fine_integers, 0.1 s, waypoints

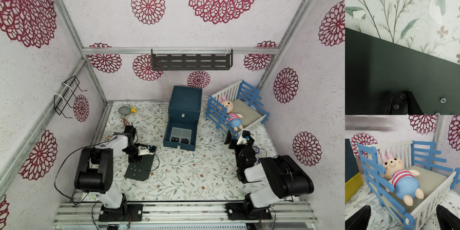R 357 -311 143, 99 -15 -4, -15 -99 -1, 94. L 268 243 22, 3 -26 -97, -99 -11 0, 20. Camera -116 62 882, 64 -1 -77, -1 -100 0
35737,-31114,14302,21875,-1813,21052,9360,26823,24288,2210,22039,-19658,2981,1998

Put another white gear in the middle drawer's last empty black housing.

35744,-31101,14317,21877,-1824,21066,9360,26631,24378,1943,22023,-19640,2965,2144
